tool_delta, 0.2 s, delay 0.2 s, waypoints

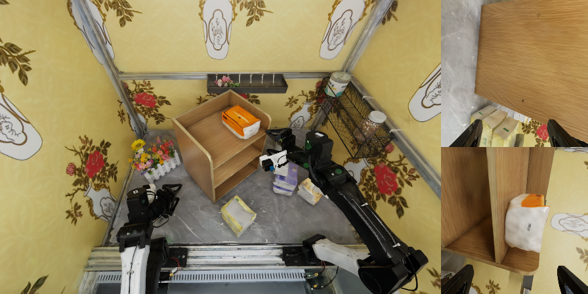R 183 529 456, -61 28 74, -19 -96 20, 88. L -179 697 326, 48 47 74, 25 -88 40, 68. Camera 902, -1 77 63, 100 1 0

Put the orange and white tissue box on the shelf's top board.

R502490491503502502501 L500500500501500500501
